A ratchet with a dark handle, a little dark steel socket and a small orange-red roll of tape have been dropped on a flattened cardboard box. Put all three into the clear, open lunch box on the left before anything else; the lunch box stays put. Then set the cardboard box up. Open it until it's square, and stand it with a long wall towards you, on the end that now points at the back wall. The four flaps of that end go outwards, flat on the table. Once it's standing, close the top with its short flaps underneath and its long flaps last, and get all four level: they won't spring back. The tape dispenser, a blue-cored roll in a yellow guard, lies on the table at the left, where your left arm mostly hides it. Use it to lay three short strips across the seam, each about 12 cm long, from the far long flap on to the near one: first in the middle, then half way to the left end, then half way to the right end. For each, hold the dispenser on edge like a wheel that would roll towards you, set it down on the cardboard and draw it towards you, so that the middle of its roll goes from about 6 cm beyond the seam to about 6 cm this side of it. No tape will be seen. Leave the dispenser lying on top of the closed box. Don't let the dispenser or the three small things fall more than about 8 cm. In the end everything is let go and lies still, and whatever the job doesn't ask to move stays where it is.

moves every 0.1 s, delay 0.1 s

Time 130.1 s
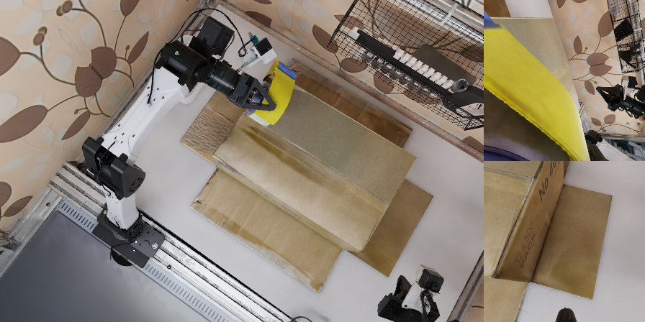C578 R590712228522571567595500468000 L520689321586531460513410458030

L543488498491500486490
L543480499494499484490
L544477500495499482490
L544482501494499483490
L543489503495498484490
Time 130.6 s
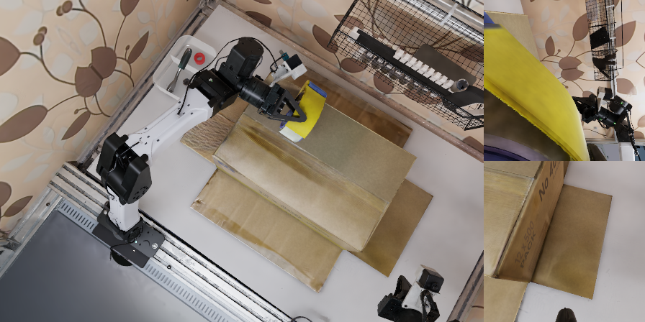C578 R590712228522571567595500468000 L538694315587513452502403477030

L541493504497497485490
L535495505500495486490
L531494506502493486490
L523490510504491488490
L518488513505490489490
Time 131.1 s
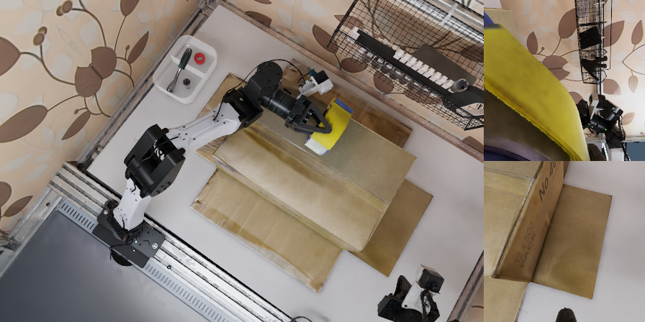C578 R590712228522571567595500468000 L552702310584502446494401487030

L511489516506489490490
L508493517506489491490
L506498516505490492490
L505502516504490493490
L505506516504490495490
